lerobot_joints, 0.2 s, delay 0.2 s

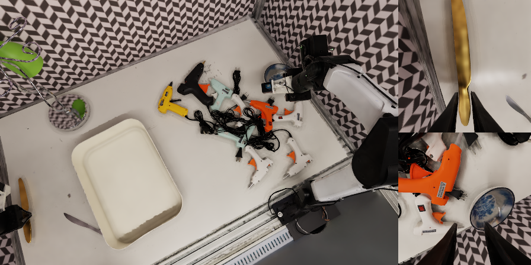R joints -21 97 70 -45 -1 -92, 345 -436 81, 27 -10 -96, 90 -33 29, 46. L joints 32 118 89 -56 5 37, 350 509 36, 10 -3 -99, -7 -100 2, 21. Camera 146 5 750, 28 -14 -95, -45 -90 0
{"right_j1.pos": -21.4, "right_j2.pos": 97.0, "right_j3.pos": 69.5, "right_j4.pos": -45.0, "right_j5.pos": -1.1, "right_j6.pos": -91.6, "right_grip.pos": 50, "left_j1.pos": 32.2, "left_j2.pos": 118.3, "left_j3.pos": 89.2, "left_j4.pos": -56.4, "left_j5.pos": 5.2, "left_j6.pos": 36.5, "left_grip.pos": 23}

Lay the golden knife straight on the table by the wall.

{"right_j1.pos": -21.4, "right_j2.pos": 97.0, "right_j3.pos": 69.5, "right_j4.pos": -45.0, "right_j5.pos": -1.1, "right_j6.pos": -91.6, "right_grip.pos": 49, "left_j1.pos": 33.8, "left_j2.pos": 118.1, "left_j3.pos": 86.0, "left_j4.pos": -51.9, "left_j5.pos": 5.0, "left_j6.pos": 34.0, "left_grip.pos": 0}
